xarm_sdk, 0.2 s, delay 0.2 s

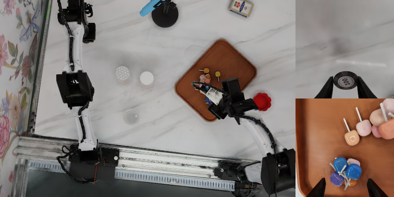R 269 -160 33, 14 23 -96, 85 -52 0, 66. L 468 392 54, 0 0 -100, 12 -99 0, 39. Camera 131 116 1333, 9 0 -100, 11 -99 1
right.set_servo_cartesian([268.8, -160.1, 33.0, 179.9, -15.7, 58.4])
right.set_gripper_position(601)
left.set_servo_cartesian([468.2, 392.3, 54.5, 179.9, 0.0, 6.9])
left.set_gripper_position(351)

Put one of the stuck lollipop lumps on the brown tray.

right.set_servo_cartesian([262.8, -163.2, 78.2, 179.6, -15.8, 58.4])
right.set_gripper_position(598)
left.set_gripper_position(284)
